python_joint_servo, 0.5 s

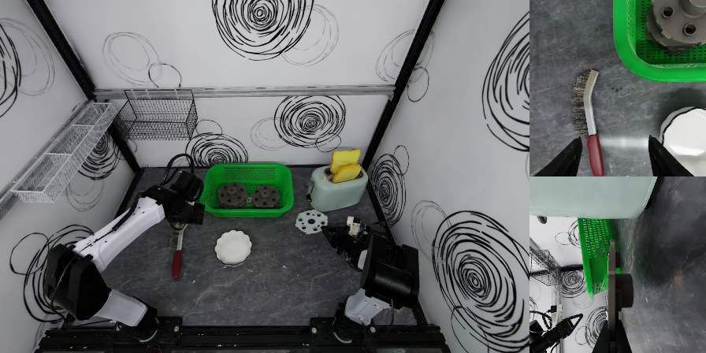R joints -26 90 19 35 -64 58, 314 -285 78, 70 66 -27, -21 -17 -96, 6. L joints -25 85 72 -58 -13 -20, 316 202 162, 39 7 -92, -2 -100 -9, 64. Camera -148 -69 882, 67 1 -74, 0 -100 -1
right.servo_j([-0.446, 1.572, 0.328, 0.612, -1.113, 1.009])
right.gripper.move(0.006)
left.servo_j([-0.442, 1.484, 1.259, -1.005, -0.233, -0.356])
left.gripper.move(0.064)

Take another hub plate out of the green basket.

right.servo_j([-0.446, 1.573, 0.328, 0.611, -1.113, 1.008])
right.gripper.move(0.000)
left.servo_j([-0.427, 2.067, 2.029, -1.225, -0.045, -0.088])
